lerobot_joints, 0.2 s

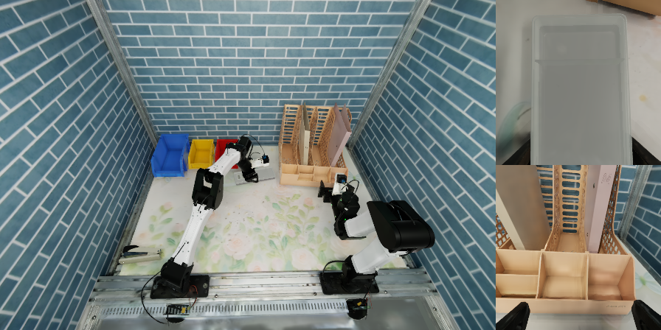R joints 0 91 13 70 9 -4, 370 -325 119, 98 -14 -14, -13 -99 10, 88. L joints -23 155 141 -59 23 52, 503 15 14, 9 -47 -88, -98 -19 0, 69. Camera -165 75 848, 67 -2 -75, -2 -100 1
{"right_j1.pos": 0.4, "right_j2.pos": 90.7, "right_j3.pos": 12.7, "right_j4.pos": 70.2, "right_j5.pos": 9.1, "right_j6.pos": -4.1, "right_grip.pos": 100, "left_j1.pos": -23.1, "left_j2.pos": 154.5, "left_j3.pos": 140.8, "left_j4.pos": -59.0, "left_j5.pos": 23.5, "left_j6.pos": 52.3, "left_grip.pos": 78}

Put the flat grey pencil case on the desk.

{"right_j1.pos": 0.4, "right_j2.pos": 90.7, "right_j3.pos": 12.7, "right_j4.pos": 70.2, "right_j5.pos": 9.1, "right_j6.pos": -4.1, "right_grip.pos": 100, "left_j1.pos": -25.0, "left_j2.pos": 139.7, "left_j3.pos": 120.7, "left_j4.pos": -51.7, "left_j5.pos": 21.6, "left_j6.pos": 46.3, "left_grip.pos": 71}
